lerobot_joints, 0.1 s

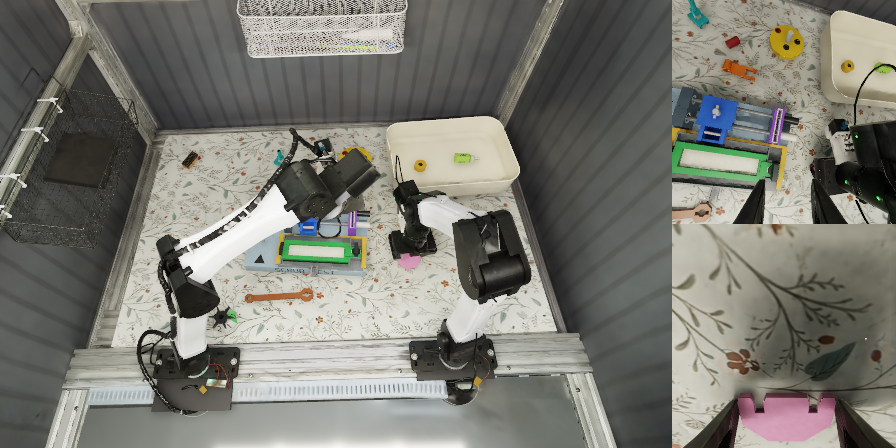R joints 15 97 54 -46 1 8, 265 -233 13, 0 0 -100, 12 -99 0, 68. L joints -61 111 123 -73 -27 -63, 288 -56 274, 61 -16 -78, 8 -96 25, 28. Camera -182 -48 959, 50 1 -86, -3 -100 -3
{"right_j1.pos": 14.7, "right_j2.pos": 97.2, "right_j3.pos": 54.2, "right_j4.pos": -46.4, "right_j5.pos": 0.5, "right_j6.pos": 8.0, "right_grip.pos": 73, "left_j1.pos": -60.9, "left_j2.pos": 111.5, "left_j3.pos": 123.3, "left_j4.pos": -72.6, "left_j5.pos": -27.2, "left_j6.pos": -63.3, "left_grip.pos": 30}

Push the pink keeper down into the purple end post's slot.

{"right_j1.pos": 14.7, "right_j2.pos": 97.3, "right_j3.pos": 54.2, "right_j4.pos": -46.3, "right_j5.pos": 0.5, "right_j6.pos": 8.0, "right_grip.pos": 29, "left_j1.pos": -60.9, "left_j2.pos": 111.5, "left_j3.pos": 123.3, "left_j4.pos": -72.6, "left_j5.pos": -27.1, "left_j6.pos": -63.3, "left_grip.pos": 30}
